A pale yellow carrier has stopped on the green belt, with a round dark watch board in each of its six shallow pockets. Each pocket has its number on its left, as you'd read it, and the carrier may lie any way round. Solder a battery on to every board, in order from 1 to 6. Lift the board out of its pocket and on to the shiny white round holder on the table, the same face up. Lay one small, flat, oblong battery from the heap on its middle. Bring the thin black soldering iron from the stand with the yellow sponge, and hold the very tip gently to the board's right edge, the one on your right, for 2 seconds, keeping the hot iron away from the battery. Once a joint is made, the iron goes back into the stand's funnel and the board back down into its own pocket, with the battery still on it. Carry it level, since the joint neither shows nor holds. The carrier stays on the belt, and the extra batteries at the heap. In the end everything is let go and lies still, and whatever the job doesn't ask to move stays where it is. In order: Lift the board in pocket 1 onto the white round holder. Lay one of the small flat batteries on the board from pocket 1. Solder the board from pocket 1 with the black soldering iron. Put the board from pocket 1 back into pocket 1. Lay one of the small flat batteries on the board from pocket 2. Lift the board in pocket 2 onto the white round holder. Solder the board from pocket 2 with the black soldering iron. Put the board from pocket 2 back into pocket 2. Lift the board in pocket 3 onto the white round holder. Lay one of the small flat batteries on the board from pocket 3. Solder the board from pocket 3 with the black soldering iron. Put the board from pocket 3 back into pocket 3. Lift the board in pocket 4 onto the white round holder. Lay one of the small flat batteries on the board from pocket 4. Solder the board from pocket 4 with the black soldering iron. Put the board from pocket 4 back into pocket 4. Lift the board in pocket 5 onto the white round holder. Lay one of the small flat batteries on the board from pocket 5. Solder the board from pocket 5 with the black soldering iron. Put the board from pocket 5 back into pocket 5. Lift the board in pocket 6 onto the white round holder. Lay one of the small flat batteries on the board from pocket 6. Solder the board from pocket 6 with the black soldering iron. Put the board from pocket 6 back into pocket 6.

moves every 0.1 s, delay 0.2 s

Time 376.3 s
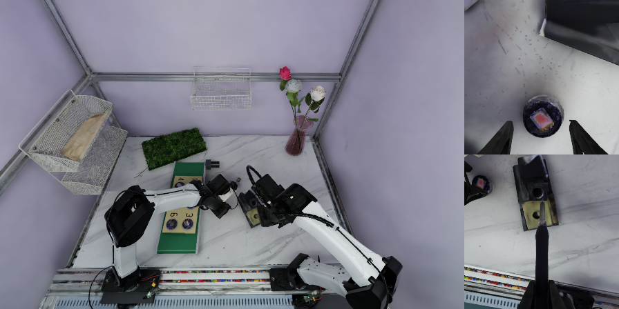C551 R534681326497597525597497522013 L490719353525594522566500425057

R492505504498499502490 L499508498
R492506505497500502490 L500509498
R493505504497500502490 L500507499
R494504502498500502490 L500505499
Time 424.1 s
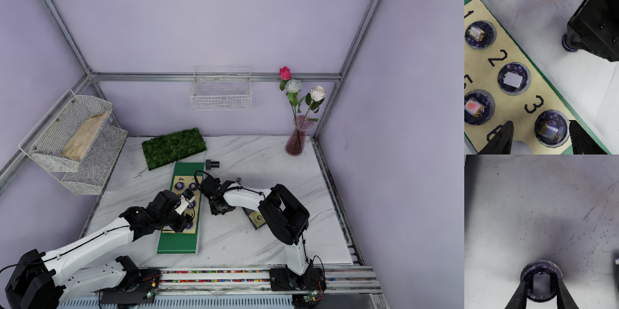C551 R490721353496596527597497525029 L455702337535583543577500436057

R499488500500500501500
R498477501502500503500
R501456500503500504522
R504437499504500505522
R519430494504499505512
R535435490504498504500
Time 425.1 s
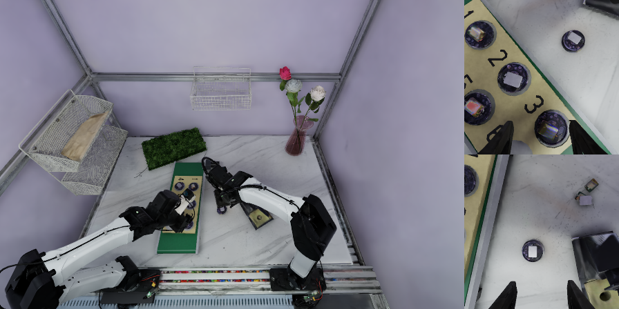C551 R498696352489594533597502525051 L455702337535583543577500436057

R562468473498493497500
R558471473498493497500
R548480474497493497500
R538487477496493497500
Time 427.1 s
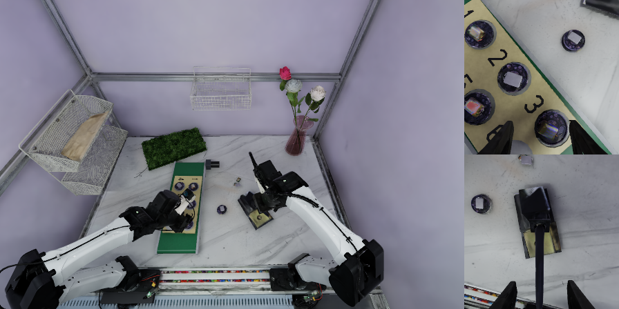C551 R532685340493596526595498531051 L455702337535583543577500436057

hold
hold
hold
hold
hold
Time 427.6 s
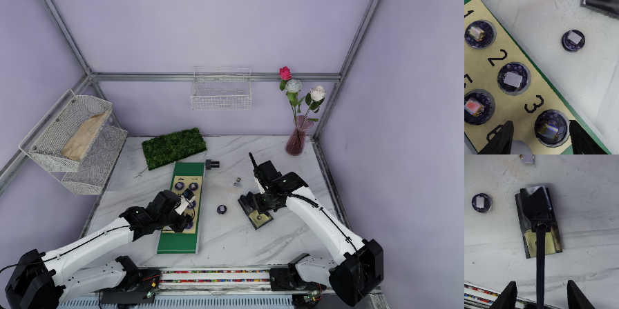C551 R532685340493596526595499532051 L455702337535583543577500436057

hold
hold
hold
hold
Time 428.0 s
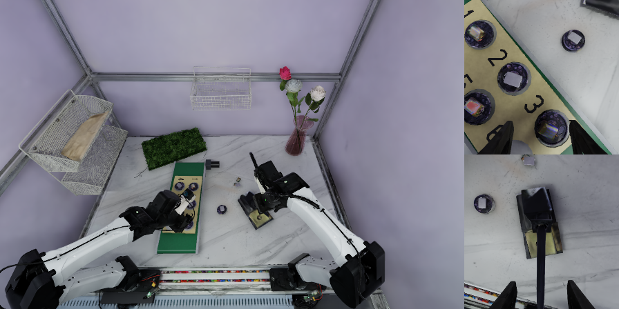C551 R532685340492596527595499532051 L455702337535583543577500436057

R500506502501500500500
R499511504
R497522507503499501500
R495527510504499502500
R494524510504499503500
R494519511504499503500
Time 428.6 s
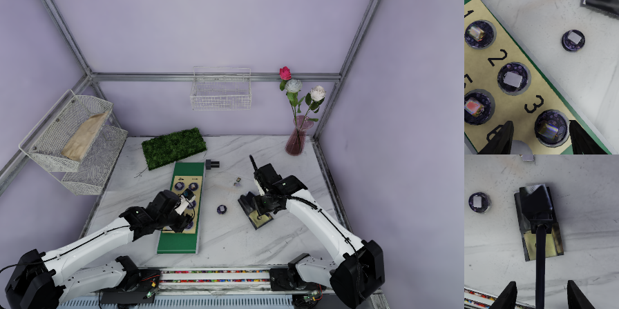C551 R532690340492596526594499533051 L455702337535583543577500436057

R493514511505499503500
R495515508503500502500
R496510506
R497503502
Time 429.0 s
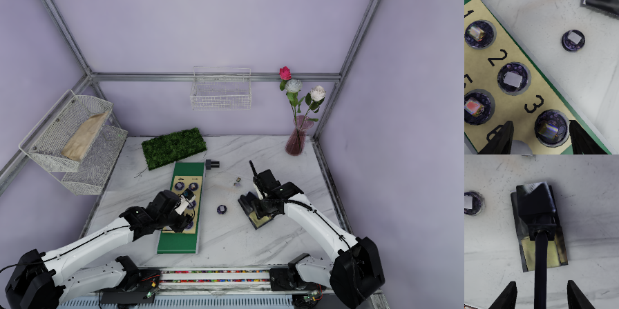C551 R532698341490595528594500533051 L455702337535583543577500436057

R498498498500500500500
R500498494
R501498492498500498500
R502496490498501498478
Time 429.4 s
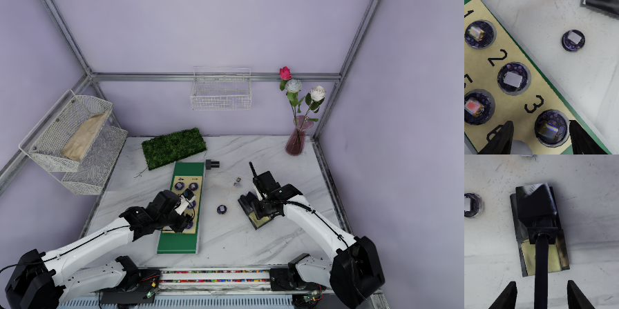C551 R531699342489595530594500533051 L455702337535583543577500436057

R502496488497501497478
R502495489497501498488
R502496492498501498500
R502496496
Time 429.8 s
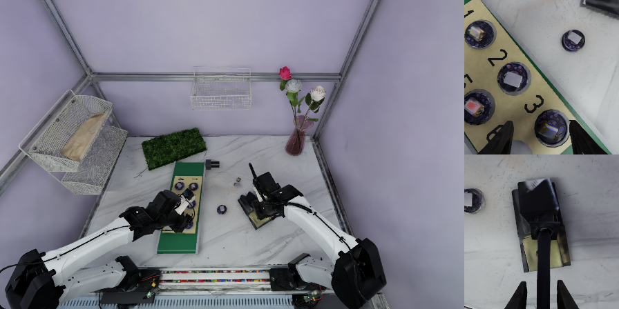C551 R531699340490595528594500534030 L455702337535583543577500436057

R501496498
R501496499
R500496499
R500495500
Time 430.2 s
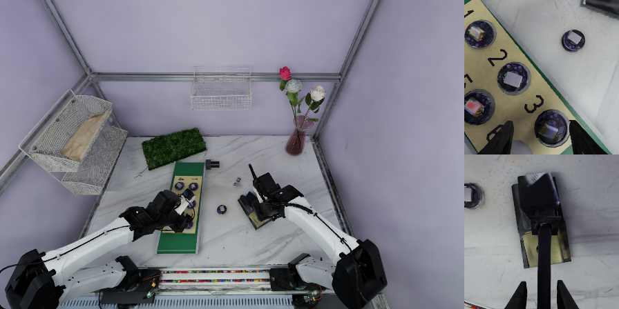C551 R532699338490596527594500534030 L455702337535583543577500436057

R500495501
R500496502
R500498501
hold
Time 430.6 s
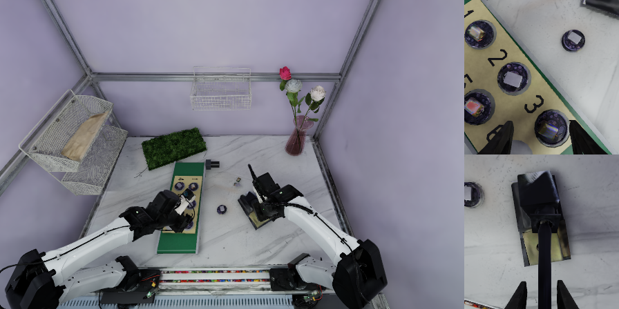C551 R532698338491596527594499533030 L455702337535583543577500436057

hold
hold
R500500501500500501470
R500500501500500500470
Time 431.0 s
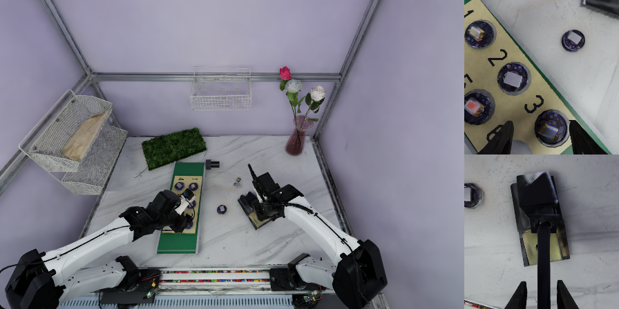C551 R532698338492596527594499533030 L455702337535583543577500436057

R499500501500500501488
R499500501500500501488
R499500501500500501488
R500498499
R502495498
R503493496
R504490494
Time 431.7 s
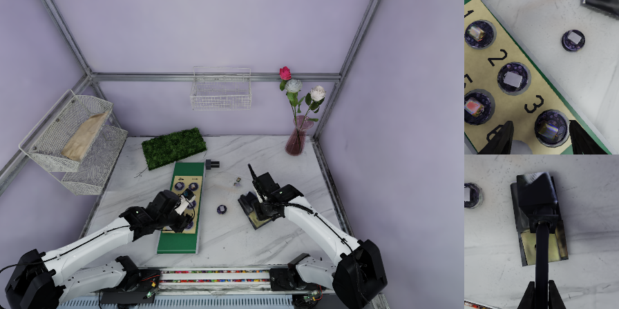C551 R532697338492596527594499533012 L455702337535583543577500436057

R504489493
R504489493
R503490493
R503490493
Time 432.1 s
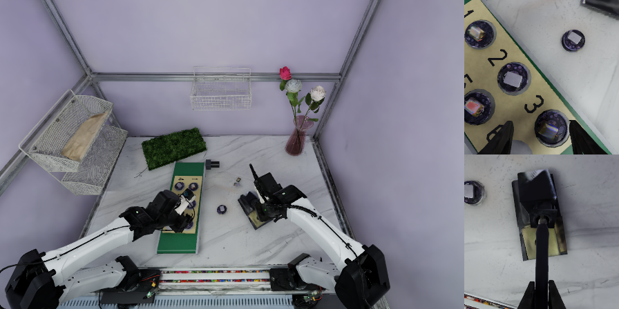C551 R533695336491596527594499533012 L455702337535583543577500436057

R503490492
R504490492
R504490492
R503491492
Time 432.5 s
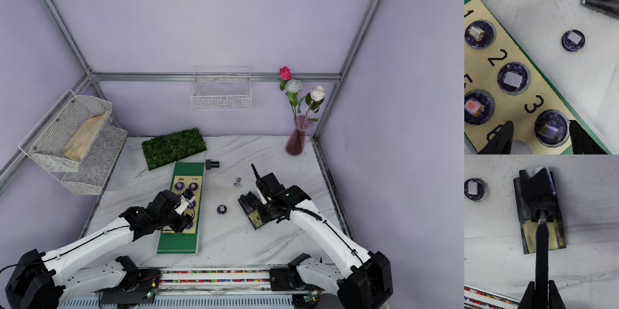C551 R534692334491596527594500533012 L455702337535583543577500436057

R503491492
R503491491
R504491491
R504491491
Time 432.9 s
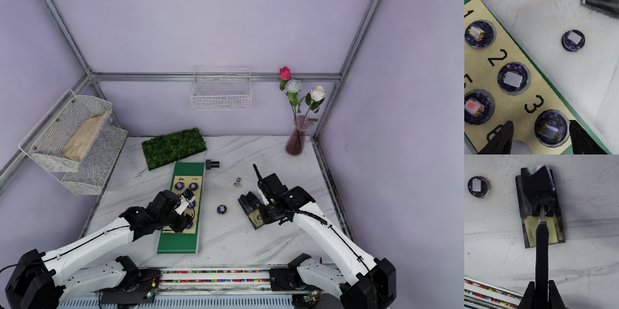C551 R535689332491596527594500533012 L455702337535583543577500436057

R504491491
R504491491
R506488487
R508484484
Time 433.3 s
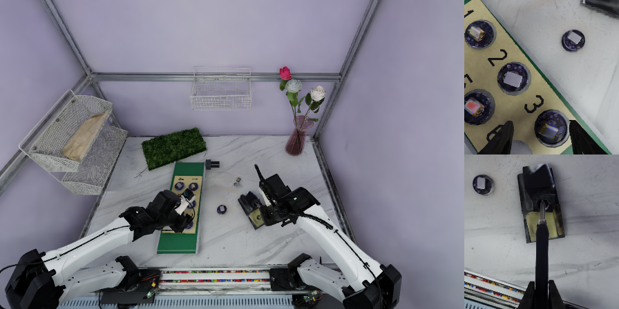C551 R535686329490596527594500533012 L455702337535583543577500436057

R509480480
R511479478
R506484483498499497490
R502489489498498497490
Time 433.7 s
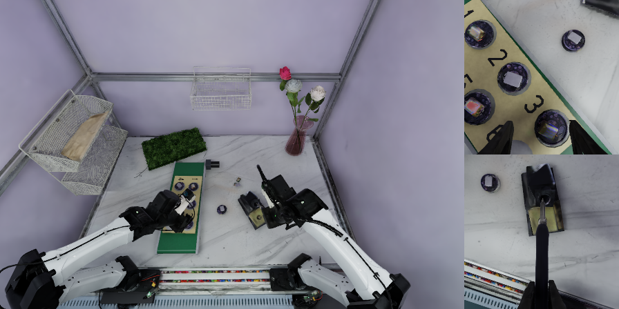C551 R536680325488595529594501534012 L455702337535583543577500436057

R490492500499493497490
R481492507500490498490
R476495512501489498490
R476498514501488499490
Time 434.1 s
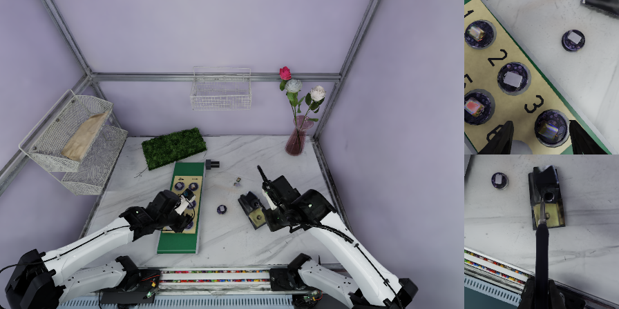C551 R535674322487595529592501538012 L455702337535583543577500436057

R474509515502487500490
R471515516504486501490
R466524517504484502490
R464533518503483502490
